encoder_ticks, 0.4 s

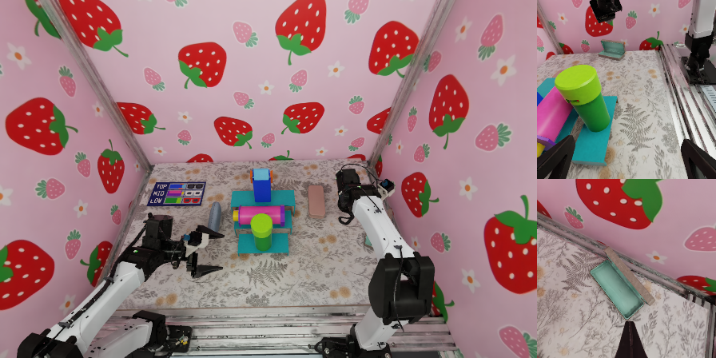R joints 8 100 86 -61 47 56, 378 -383 203, 27 -69 -67, -86 -49 15, 0. L joints -8 60 37 -23 66 50, 210 124 207, 16 -94 -30, -99 -14 -9, 96. Camera -77 -64 900, 64 6 -76, 7 -100 -2
2137,3184,3029,1357,2583,2689,0,1961,2728,2466,1781,2795,2612,96

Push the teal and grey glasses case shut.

1990,3383,3083,1462,2706,2901,0,1961,2728,2466,1781,2795,2612,96
